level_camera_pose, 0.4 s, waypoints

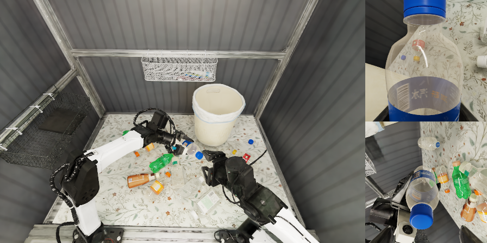R 86 552 294, -49 42 76, -2 87 -50, 65. L 22 602 392, 88 47 -8, -41 67 -62, 56. Camera 809, -1 74 68, 100 1 0
R522638323451542576498587450065 L506650348588547492459567438056

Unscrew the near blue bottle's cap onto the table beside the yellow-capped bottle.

R517640330451543576498587450066 L506651348588547492459567438016
